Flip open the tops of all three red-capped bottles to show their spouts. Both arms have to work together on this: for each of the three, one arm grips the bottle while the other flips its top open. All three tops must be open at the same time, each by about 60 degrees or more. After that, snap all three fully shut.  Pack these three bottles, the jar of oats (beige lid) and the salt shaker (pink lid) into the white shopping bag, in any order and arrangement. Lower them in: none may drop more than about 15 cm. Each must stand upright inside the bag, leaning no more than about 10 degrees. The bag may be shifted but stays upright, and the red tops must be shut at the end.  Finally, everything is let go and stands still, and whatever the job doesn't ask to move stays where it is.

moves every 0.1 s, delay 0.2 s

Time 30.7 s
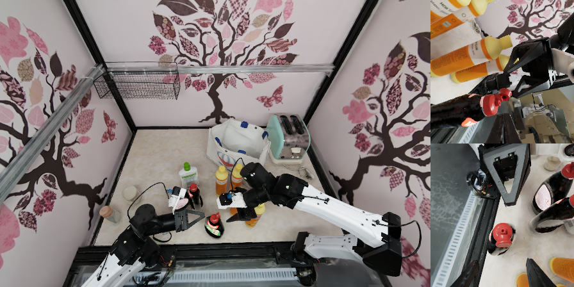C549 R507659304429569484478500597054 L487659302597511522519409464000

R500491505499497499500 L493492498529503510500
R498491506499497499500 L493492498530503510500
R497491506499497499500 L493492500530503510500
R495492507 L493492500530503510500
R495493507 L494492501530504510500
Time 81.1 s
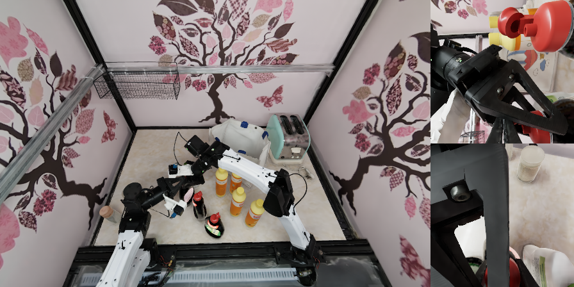C549 R463671338438576480470501596031 L466658339578506563492600501000

L484510492494499499500
R504501503 L487510491495500499500
R506501506499502498490 L492509493496501500500
R506501506499502498490 L495506492
R506501505 L495504492
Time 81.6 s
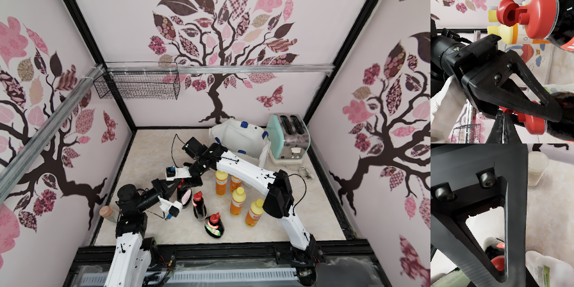C549 R461671336437575479468500595031 L461659337576508564493600496000

R505501504 L493501492
R504501503 L492500493
R503500503 L493499493
R502500502 L496498494
R501500502 L499497495503502500500
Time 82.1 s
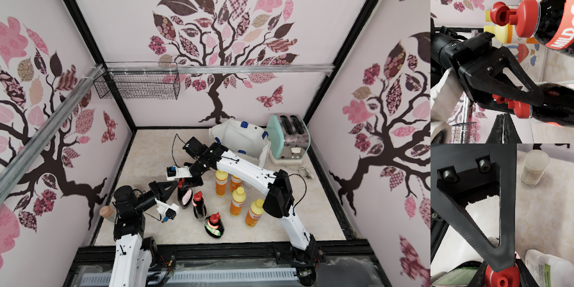C549 R462671336438575478468501595031 L458661335576510564493600493000

L501496497503502500500
R500501502 L500496498503501501500
R499502502 L499496499
R500502502 L499496499
R500503501 L499497499
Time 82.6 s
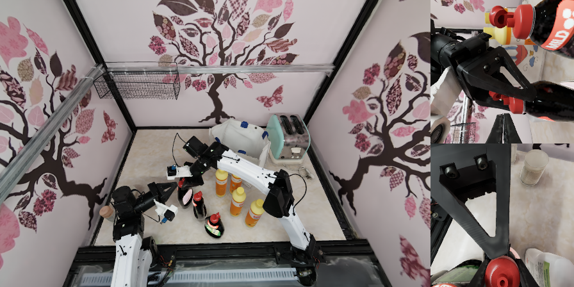C549 R462671336438576478469501595031 L458661334577509563494600493000

R500504501 L499497499
R500504501 L500498500
R500503501
R500503501
R500503501
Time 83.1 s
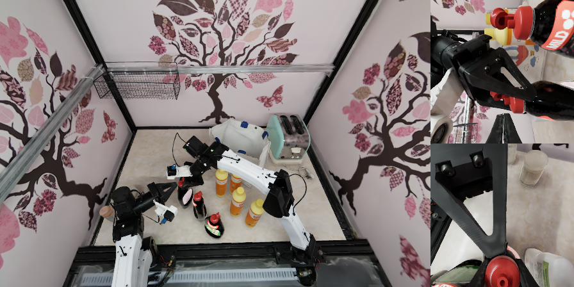C549 R462671336438576479469501595031 L458660334577509563493600495000

R500502501
hold
hold
hold
hold
R500500500500500500525
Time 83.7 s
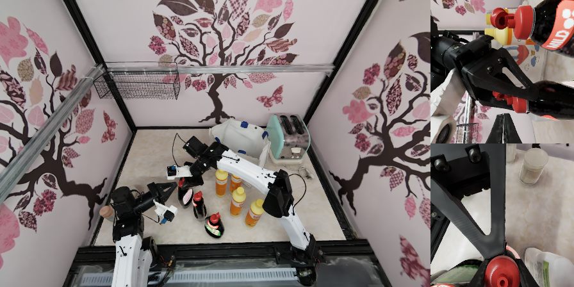C549 R462671336439576479469501595031 L458660334577509563493600495000

R500500500500500500525
R500501499500500500521
R504506497498500497500
R506508496498501496500
R506508496498500496500
R515497499498500496500
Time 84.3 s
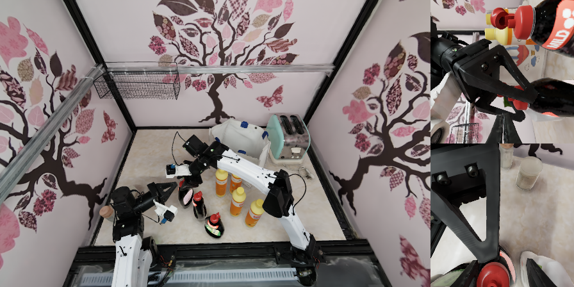C549 R460669337436574480469498595055 L458660334577509563493600495000

R523485503498500497500
R531476507 L499499500499500499500
R534467509 L499499499498500498500
R527467504 L495496497493498493500
R518473498500499502500 L492494494487497487500
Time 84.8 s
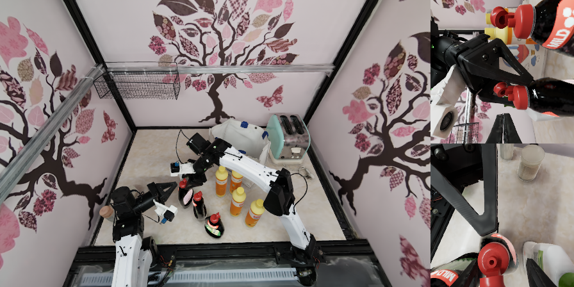C549 R466669340439576479470503595055 L458660334577509563493600495000

R510481495498499502500 L492493491483497483500
R508487495497499502500 L495495489479499480500
R507487496497499502500 L499498490477500478500
R507485497497500503500 L501500491476500478500
R508484499497500503500 L503501492476500478500
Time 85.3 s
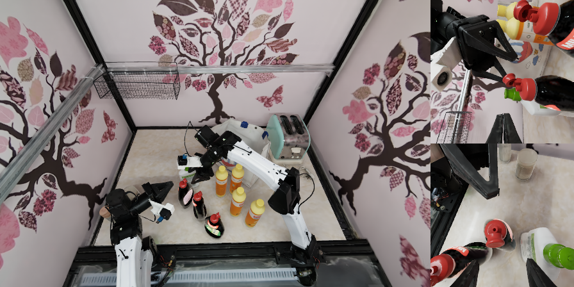C549 R472662341438575478471504596055 L454658333574507567507598482000

R507482499497500504500 L503503493475500478500
R507482498496500504491 L503504494474500478514
R506482498496501504491 L503505495474499478510
R505483497496501504483 L503505495475499478516
R505483497496501504488 L504505495475499479508
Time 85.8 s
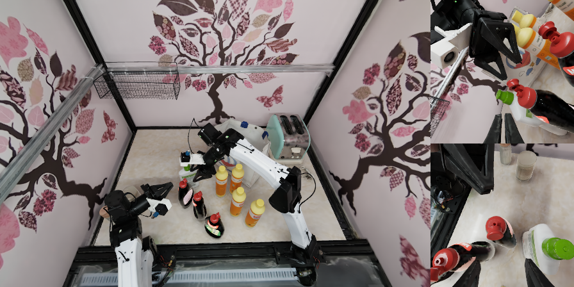C549 R474661342436573475472508596049 L454657332574506567530586459007

R504484497496501503483 L504507496475499479516
R504486497495501503488 L504509497474498479511
R503488497495501503483 L504510497474498479516
R502491497494501503488 L504512497474498479511
R501493497494501503487 L503515498473498479516
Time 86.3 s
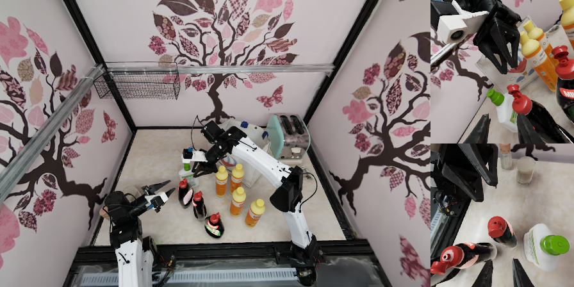C549 R476658343433570473473511596021 L455657331574506567548564440032

R500495497493501502493 L504517498473498479511
R499498497493501502493 L504519499473498479507
R499501498493501502500 L503520500474497481500
R499502498494501501500 L502517500480498485500
R499504499495500501500 L501515500483498488500
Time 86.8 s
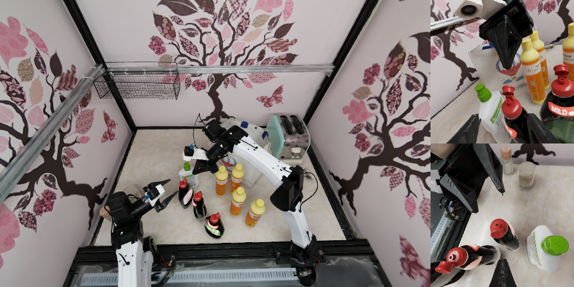C549 R476657343431566470474515595000 L456660331575508566561532427051

R498503499496500501500 L502517500485498489500
R498505500495500501500 L502518501485498489500
R498506500495501500500 L502518501486498490500
R498507500496501500500 L501513501490499493500
R499508500496500499500 L501509501494499496500
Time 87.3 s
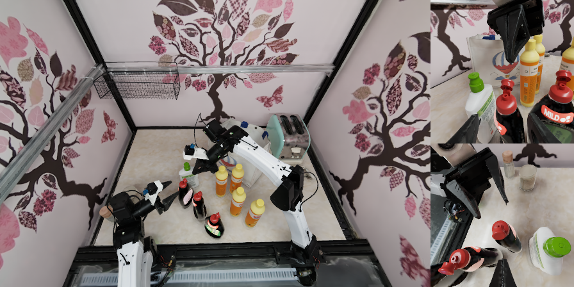C549 R476656343430564468473518595000 L457663331574510566566509425051

R499506500497500499500 L501508500496500498500
R499505500 L501508499
R499505500 L501507499
R499505500 L501507499
R499505500 L501507499
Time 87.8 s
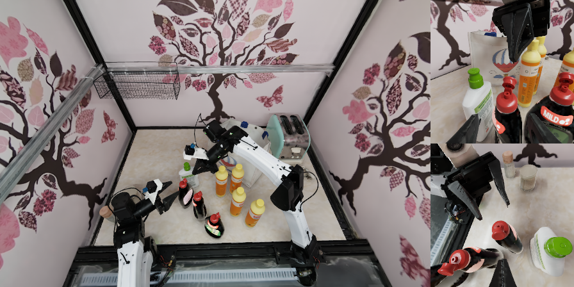C549 R475657342430563467474519594000 L457664332574510567567502426051

R499505500 L501506499
R500503500 L500504499
L500501500
hold
hold
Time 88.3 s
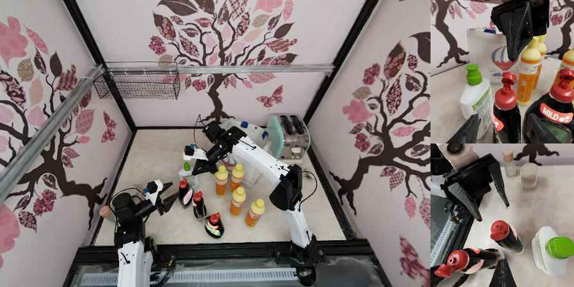C549 R475658343430563466474521594000 L457666332574511566567500425051

R499501499 L508501504
R498503498 L514502508
R498503498 L513502509
R498505497 L508500513501496500500
R497505496 L505498515503495500500
R497505496 L506497513503496500500
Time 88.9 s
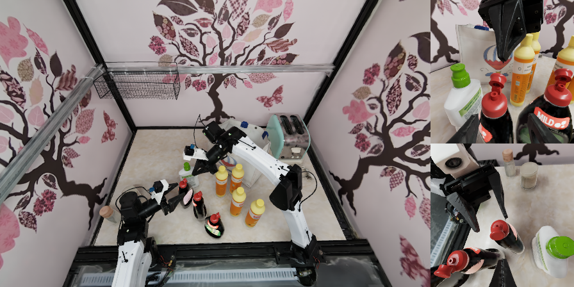C549 R475659343430563466474522594000 L462668332577512563563498423051

R497503496 L504497512503496500500
R497501496 L503495511504496500500
R497501496 L503495511504497500500
R497500495 L504496510504497500500
R496500494 L501495507504498500500
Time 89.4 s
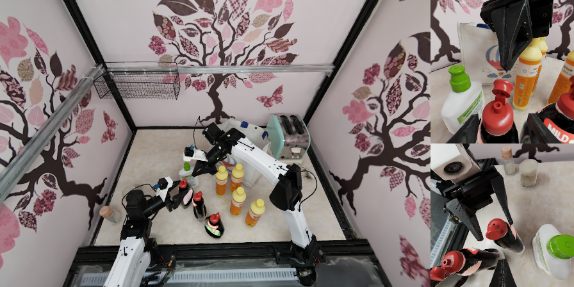C549 R475661343430563466475524594000 L465669336576513564565498424051

R496501492 L500493505504498500500
R496499492 L498492503504498500500
R497494494503499502500 L498494503503498500500
R498490495504499502500 L499494502503499500500
R499490495504499502500 L499494501
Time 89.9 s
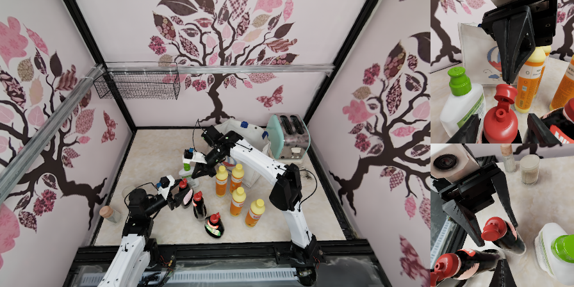C549 R474664342431563465476525594000 L466670338575512565566498425051

R499490495504500502500 L500495501
R499491495504500502500 L500496501
R500491496503500502500 L500497501
R500492498503500501500 L500498500
R501496501
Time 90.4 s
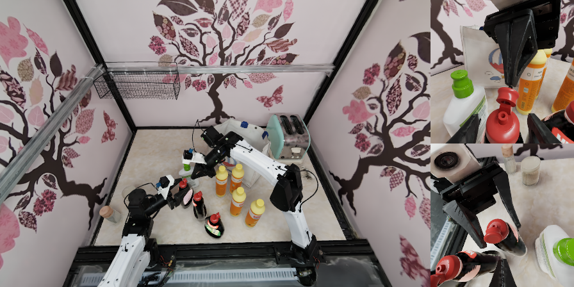C549 R473664341430563465475524594000 L466669338574511566567500425051

hold
R500502501
hold
L500499500500500500493
L500499500500500500493
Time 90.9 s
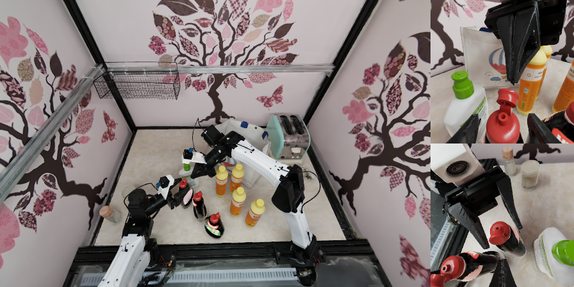C549 R474662341430563467475522594000 L466668338574511566567500425051

L500499500500500500486
L500500500500500500486
L500500500500500500486
L500500500500500500486
L500500500500500500486
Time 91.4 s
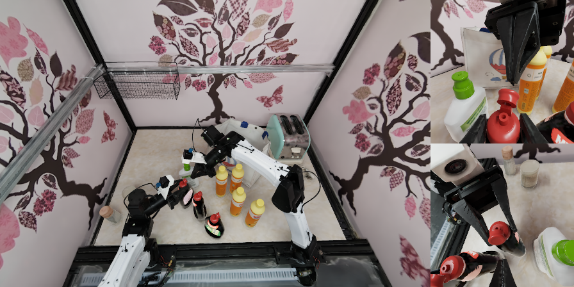C549 R473662341430563467475522594000 L465668338574511566567501426033

L500500500500500500486
L500500500500500500486
L501500500500500500486
L500500500500500500493
L500500500500500500493
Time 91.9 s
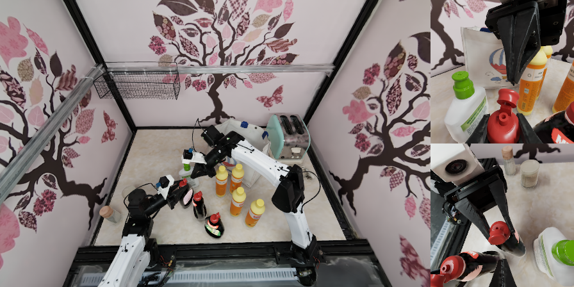C549 R473662341430563467475521594000 L465668338574511567567500426026

L500500500500500500493
L500500500
L500500500
hold
R497501498
R493500497
R490500495
R488500496
R488504497
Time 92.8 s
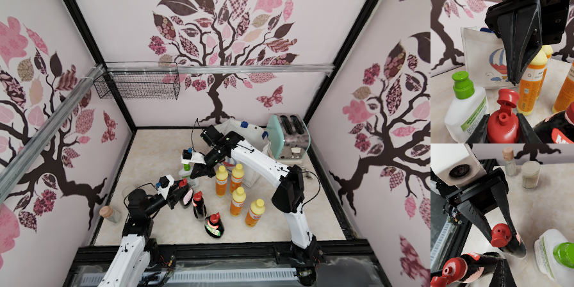C549 R473661340430563467475521594000 L465668338574511567567500426026

R488506500
R488509500
R488509501
R488509500
R488508500
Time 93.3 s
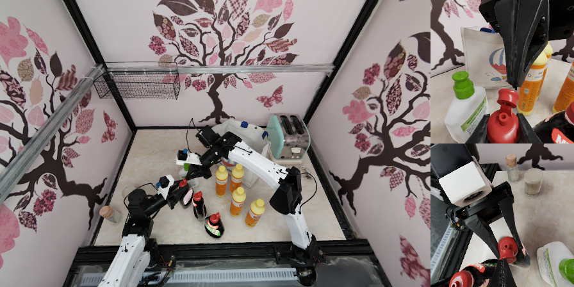C549 R469658337429562467474521594000 L465668338574511567567500426026

R489511500
R489516500
R490520500
R491523501
R493528502
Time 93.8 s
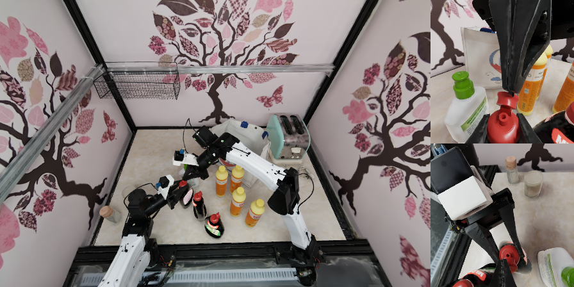C549 R466658336429563467475521595000 L465668338574511567567500426026

R497530503
R498526502
R500520502
R501507502499501496500
R500496501499501496500
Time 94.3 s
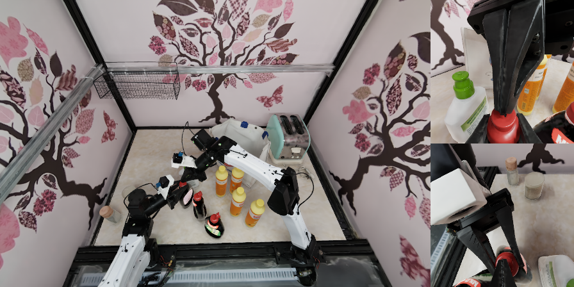C549 R464661336428561467473520594000 L465668338574511567567500426026

R503489503499501496500
R506487504499501497500
R510497503498501496500
R511508505497501495500
R510513506497500495500
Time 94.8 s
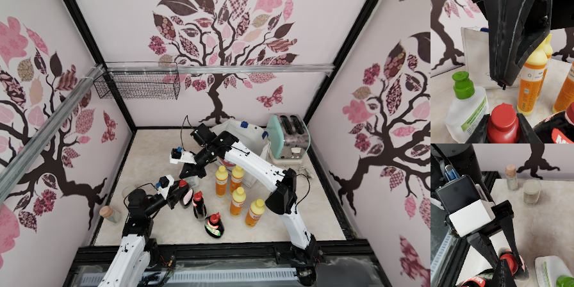C549 R464653336427561468473518595000 L465668338574511567567500426026

R510510508499500497500
R510508510
R507509509
R505508506
R503508504
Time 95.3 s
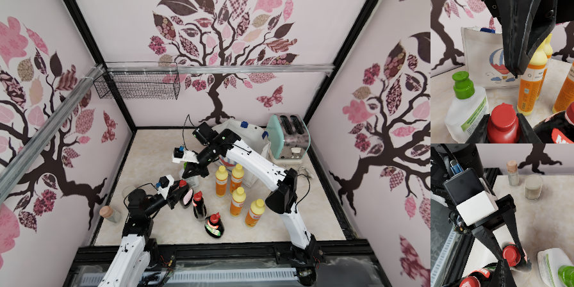C549 R467653337429562467475521594000 L465668338574511567567500426026

R503508504
R503508504
R503508504
R502507503
R501505502
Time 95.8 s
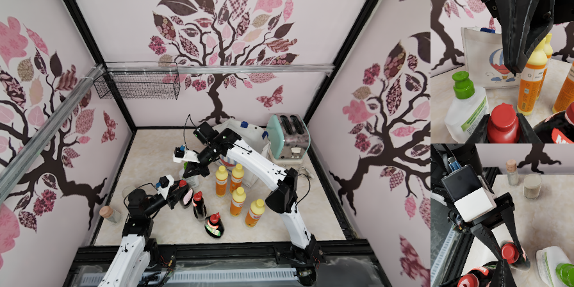C549 R467654337429563467474521594000 L465668338574511567567500426026

R500503501
R500502500
R499502500
hold
hold
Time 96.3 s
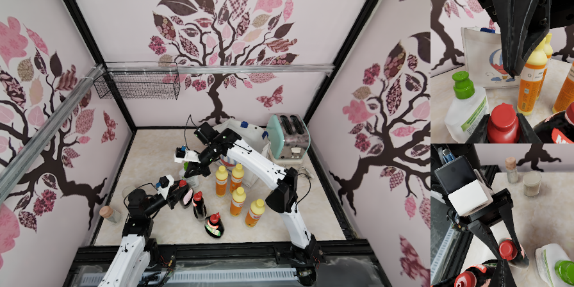C549 R468655338430563467474521594000 L465668338574511567567500426026

hold
hold
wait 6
L500500500500500500526
L500500500500500500526
L500500500500500500516
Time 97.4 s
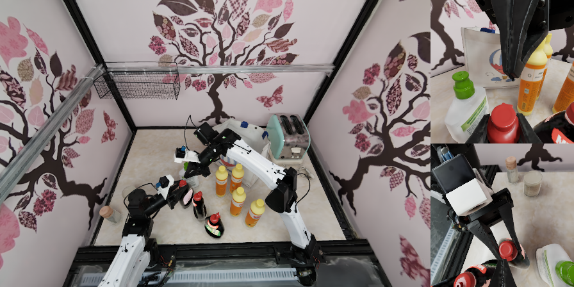C549 R468655338430563466474521594000 L465668338574511567567500426031

hold
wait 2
L489497490
L479494481
R509497497500502498500 L477483474500498501500
R518494494501505496500 L486475469499499501500
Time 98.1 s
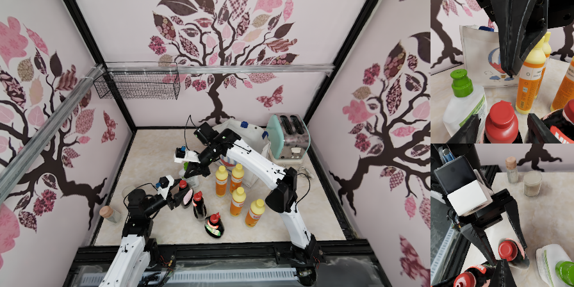C549 R468655338430563467474521594000 L464668337574511567567500426051

R517492495501505496500 L498485476496502500500
R525478494505507497500 L512493480492500499500
R531470493508509498500 L522496485490497499500
R540473490508511496500 L528484485493493500500
R531476494508510497500 L513485495495488500500
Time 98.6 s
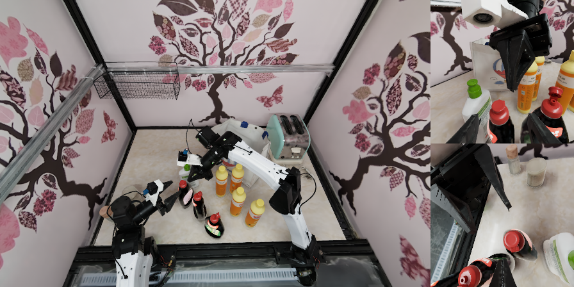C549 R472659335433566466479527594000 L461658328572509569568505427051

R530483495508511496500 L506499501494480499500
R533493493508513494500 L506512504493475500500
R538499490507514492500 L514514497495477500500
R528492494508511495500 L499511509497473500500
R517490499508509498500 L486518518498469500500
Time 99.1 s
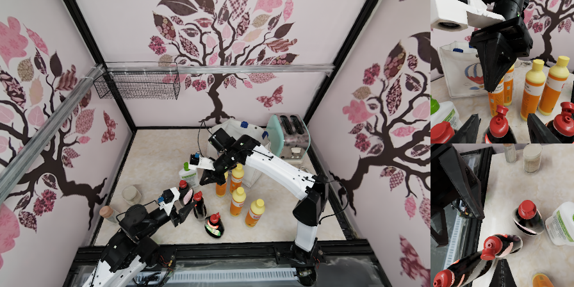C549 R486656329436573476491525596000 L478653316578511561561501421051

R509495501507507499500 L482523519500470499500
R508502500505506498500 L480523517501474498500
R506500499505505499500 L482516513502479497500
R505495499506504500500 L485509509503483495500
R505491498506503501500 L488507507502486495500
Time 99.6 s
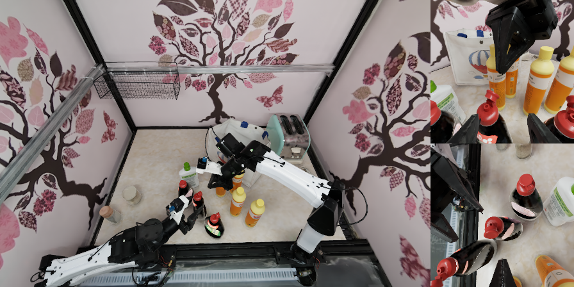C549 R492658328438577483501523597000 L480661315566516574574502433051

R504490498506503501500 L490508506502488496500
R504491498506502501500 L491507506501489497500
R504493498506502500500 L492508505501491497500
R505493498506502500500 L494509503501492497500
R505492499505502500500 L494509503501493498500
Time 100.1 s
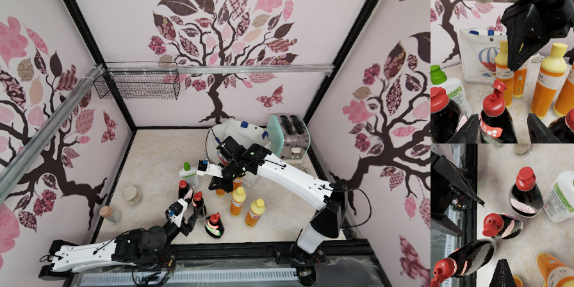C549 R493660327439577485504522598000 L478664315559513580580502441051

R504490499505502501500 L494506503501494498500
R503488500505502501500 L494503505500494498500
R503488500505502501500 L495503505500495498500
R503488499505501501500 L496503504500496499500
R503488499505501502500 L496504504500496499500
